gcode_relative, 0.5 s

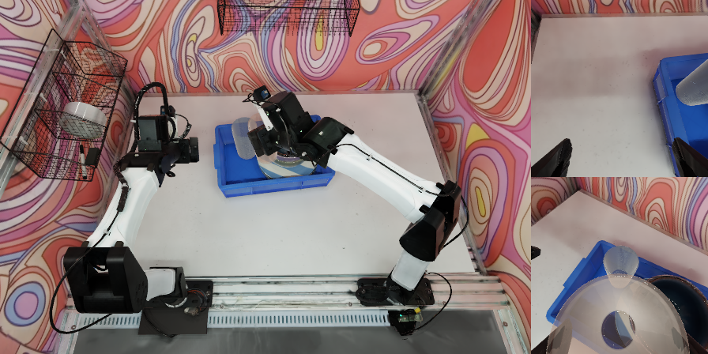R 363 52 272, 64 41 -65, 55 -83 2, 78. L 377 298 188, 70 -1 -72, -1 -100 0, 89. Camera -113 47 896, 48 1 -88, -1 -100 -1

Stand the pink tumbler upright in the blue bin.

T1 G91 G1 X-4.2 Y35.6 Z-24.5 A0.1 B0.3 C3.5 S54.9
T2 G91 G1 X0.0 Y0.0 Z0.0 A0.0 B0.0 C0.0 S90.2
